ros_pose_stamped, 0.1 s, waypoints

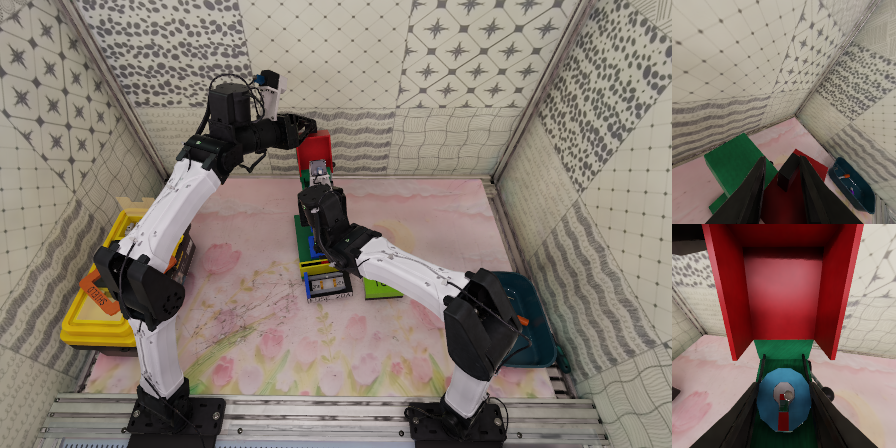R 428 5 284, 94 18 -29, 18 -98 0, 52. L 512 32 408, 66 -70 -26, -59 -71 39, 35. Camera -120 -50 883, 60 2 -80, 2 -100 0
right_pose: {position: {x: 0.4283, y: 0.0048, z: 0.2837}, orientation: {x: -0.800, y: -0.075, z: -0.593, w: 0.055}}
right_gripper: {position: 0.0522}
left_pose: {position: {x: 0.5122, y: 0.0323, z: 0.4082}, orientation: {x: 0.778, y: -0.158, z: 0.497, w: 0.350}}
left_gripper: {position: 0.0353}

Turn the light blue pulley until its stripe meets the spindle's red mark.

right_pose: {position: {x: 0.4281, y: 0.0052, z: 0.2842}, orientation: {x: -0.801, y: -0.071, z: -0.592, w: 0.051}}
right_gripper: {position: 0.0665}
left_gripper: {position: 0.0346}
